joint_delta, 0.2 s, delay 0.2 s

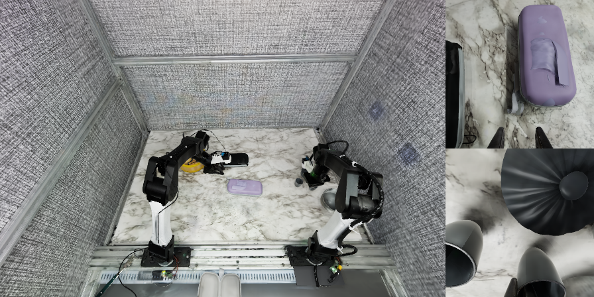R joints -12 101 67 -55 3 -22, 302 -374 46, 1 -5 -100, 17 -98 5, 5. L joints -17 119 92 -56 43 77, 363 70 98, -11 -68 -72, -99 13 3, 26. Camera -144 50 885, 64 2 -77, 0 -100 -2

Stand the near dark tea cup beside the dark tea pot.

R500498505493500500518 L500500500500500500501
